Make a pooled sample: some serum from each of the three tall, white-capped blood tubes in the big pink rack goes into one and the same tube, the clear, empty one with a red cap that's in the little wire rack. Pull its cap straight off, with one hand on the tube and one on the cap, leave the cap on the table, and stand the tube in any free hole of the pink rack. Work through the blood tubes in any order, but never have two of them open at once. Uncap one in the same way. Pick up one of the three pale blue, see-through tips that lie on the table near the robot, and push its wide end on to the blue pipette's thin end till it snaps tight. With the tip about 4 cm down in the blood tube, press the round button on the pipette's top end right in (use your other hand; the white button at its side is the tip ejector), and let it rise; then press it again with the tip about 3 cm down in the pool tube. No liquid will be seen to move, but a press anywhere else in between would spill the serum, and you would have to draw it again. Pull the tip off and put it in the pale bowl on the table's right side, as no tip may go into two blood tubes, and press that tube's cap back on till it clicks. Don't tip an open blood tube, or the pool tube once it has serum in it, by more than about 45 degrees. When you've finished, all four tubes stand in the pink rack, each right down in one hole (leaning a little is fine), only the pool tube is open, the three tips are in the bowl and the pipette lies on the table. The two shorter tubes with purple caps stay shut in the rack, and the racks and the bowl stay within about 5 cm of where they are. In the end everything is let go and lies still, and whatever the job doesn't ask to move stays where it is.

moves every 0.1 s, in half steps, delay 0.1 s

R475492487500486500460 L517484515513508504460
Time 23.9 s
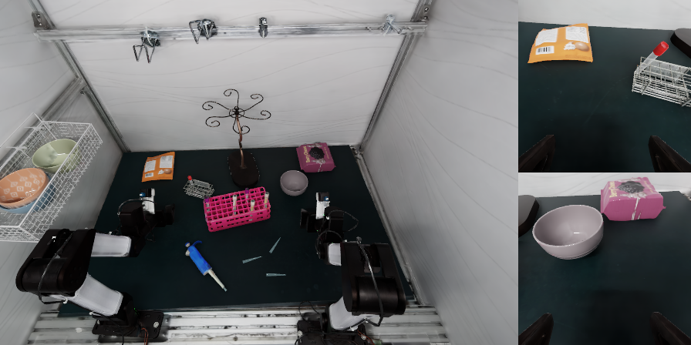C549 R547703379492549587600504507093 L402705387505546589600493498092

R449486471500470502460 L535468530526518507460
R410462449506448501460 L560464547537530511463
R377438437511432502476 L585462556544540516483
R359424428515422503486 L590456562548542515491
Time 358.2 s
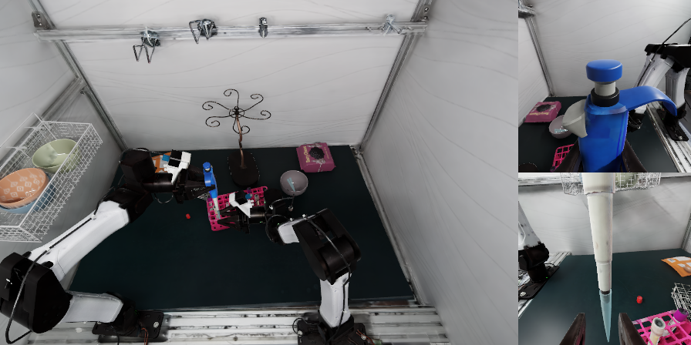C549 R465675352400504497497503600033 L469633361600502507507503400032

R498474502509500506500
R500484500
R502490498
R502494498
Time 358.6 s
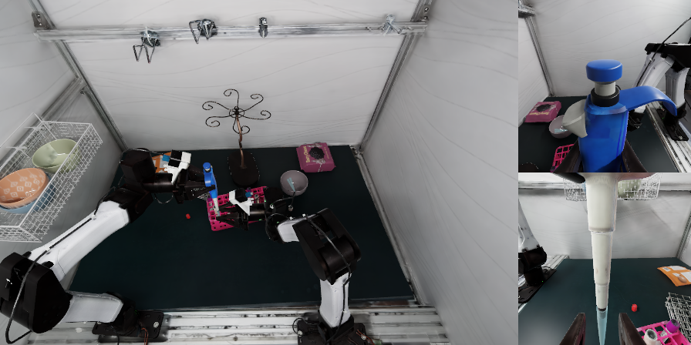C549 R464672353400501497497498600033 L469633361600502507507503400032

R502496498
R502496498
R502496498
hold
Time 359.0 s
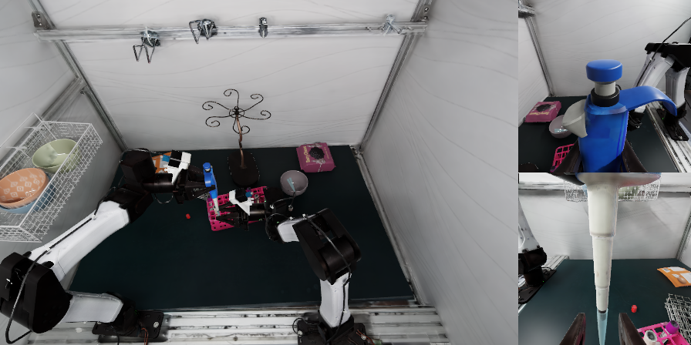C549 R464671353400500497497497600033 L469633361600502507507504400032

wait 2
R500504500
R500504500
R500504500
R500504500
R500504500498500498467
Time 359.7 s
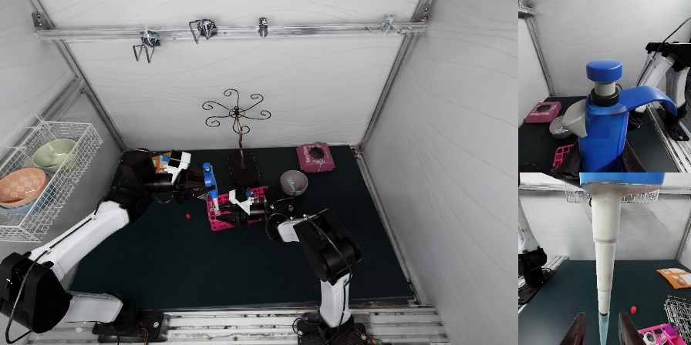C549 R464671353400500497497497600033 L469633361600502507507504400032

R500504500498500498467
R500504500498500498487
R500502498500500498495
R500502498500500500495
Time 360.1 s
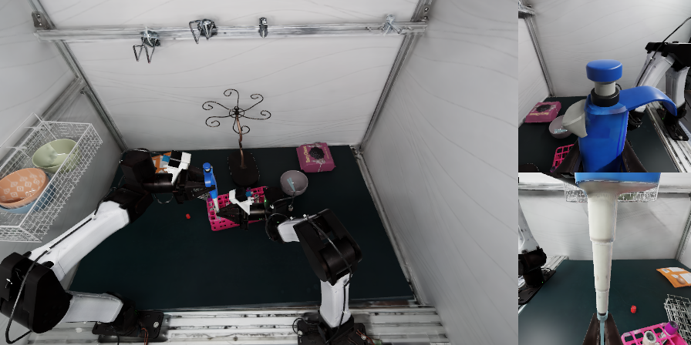C549 R464671353400500498498498600007 L469633360600502507507504400032

R500502498500500500495
hold
hold
R503534495486498493495 L502440479525502495490
R505566493473498485495 L502382459551504488490
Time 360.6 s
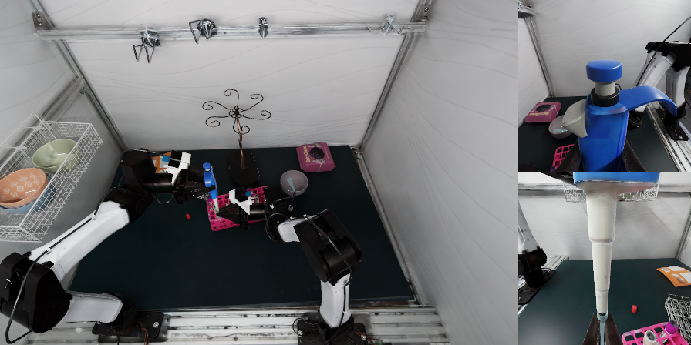C549 R464671353400501498498498600007 L469633360600502507507504400032

R508602488457500478495 L500318418580510480490
R513636483443500471495 L494256381608516470490
R519676474425500462495 L482206330635526459490
R524722465402500450495 L469164284656534446490
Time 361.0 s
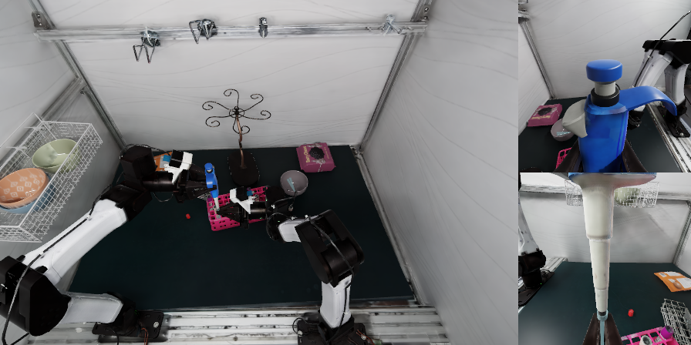C549 R465671353400501498498499600007 L471625357600502505505516401032

R520686467420498459495 L462240312625530454490
R513588481459498480495 L473386395565516479490
R498500502502498502495 L509552547483496507490
R489456515525498513495 L535642644428482527490
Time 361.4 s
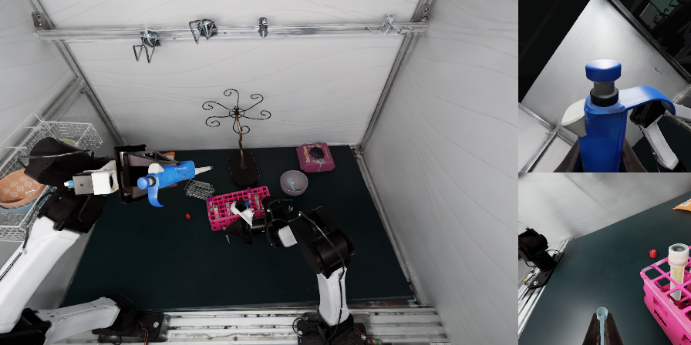C549 R467693349402519495502535594007 L465580325596480482503575434032

R484422522543498522495 L533694675398474533490
R480394524555498528495 L519700666390472532490
R482388522557498529495 L503668618403476526490
R487390519555498528495 L493628579420482518490
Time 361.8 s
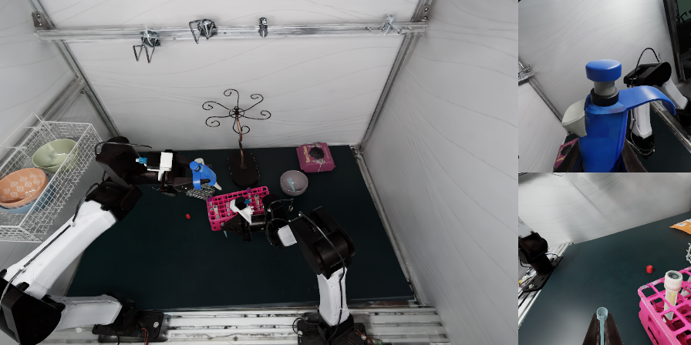C549 R466687351401512497499521598007 L471613351600493498501537407032

R493416514543500522495 L493590548441486512490
R494434509532500516495 L494568532455490507490
R497454507523500512495 L496540519470494504490
R497466507516500509495 L495520513482496502490
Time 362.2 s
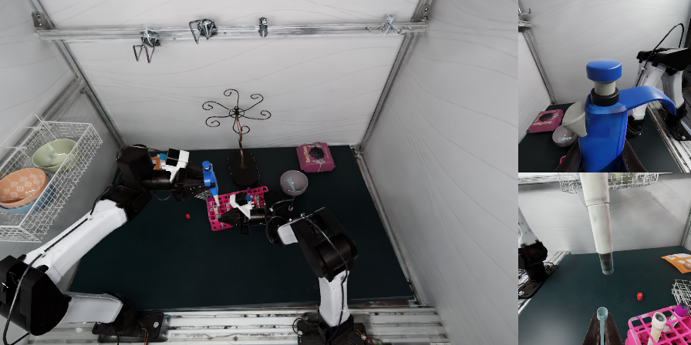C549 R465677352400504498498504600007 L470629359600501505505509401032

R497472505513500505495 L496504511492496500490
R497476507511500504495 L495500507496496501490
R497478507509500504495 L495502507
R497480507507500505494 L495502507
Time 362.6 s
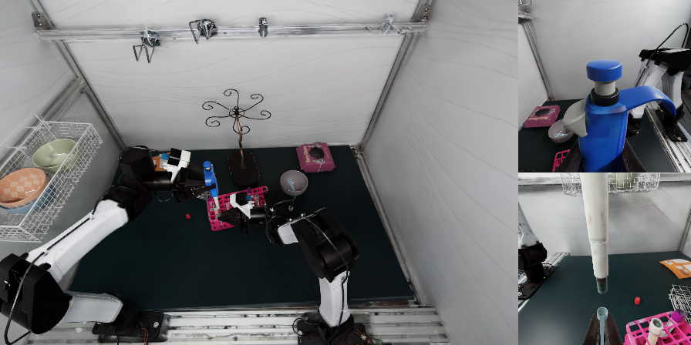C549 R465676352400503498498501600007 L470630359600501506505506400032

R497486505507500503495 L497502507
R498490502 L499502504
R500494500
hold
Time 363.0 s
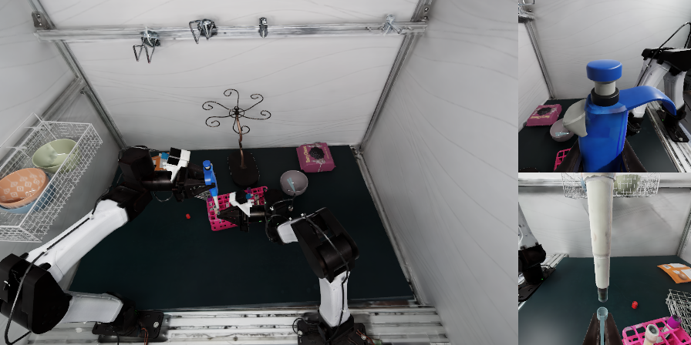C549 R464674353400501498498499600007 L470630360600501507507505400032

hold
hold
hold
hold
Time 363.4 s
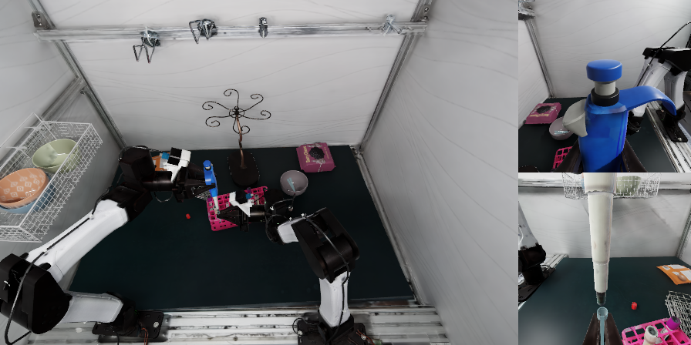C549 R465674353400501498498498600007 L470631360600502507507504400032

hold
R525508505497506495495
R551516510494510489495
R596520520493522483495 L499500504498498500490
R630528529487530478495 L500502508494496501490
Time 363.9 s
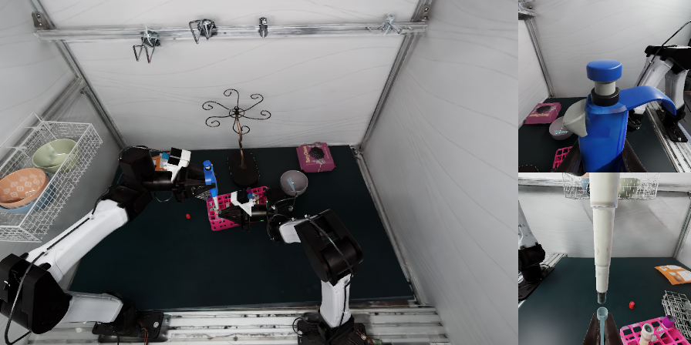C549 R468672354400502501501496600007 L470631360600502507507504400032

R649536529485534475495 L493520505483482505490
R650538525482532473495 L486536503469470510490
R647546522478532472495 L478556490456456515490
R647552520474534473495 L471570477447448519490
